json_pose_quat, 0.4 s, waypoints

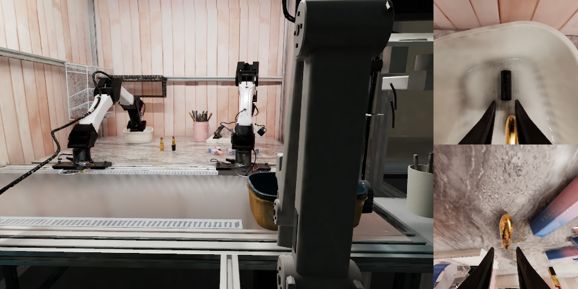R 422 -314 37, 9 26 -96, -94 34 0, 37. L 623 285 29, 58 5 -81, 7 -100 -1, 32. Camera -974 -237 278, 98 3 -19, 3 -100 0
{"right": {"position": [0.422, -0.314, 0.037], "rotation": [0.111, -0.571, 0.809, 0.081], "gripper": 0.037}, "left": {"position": [0.623, 0.285, 0.029], "rotation": [0.016, -0.951, -0.033, -0.307], "gripper": 0.032}}

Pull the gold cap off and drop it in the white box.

{"right": {"position": [0.420, -0.313, 0.018], "rotation": [0.107, -0.577, 0.805, 0.084], "gripper": 0.038}, "left": {"position": [0.600, 0.278, 0.090], "rotation": [-0.010, -0.933, 0.032, -0.357], "gripper": 0.041}}
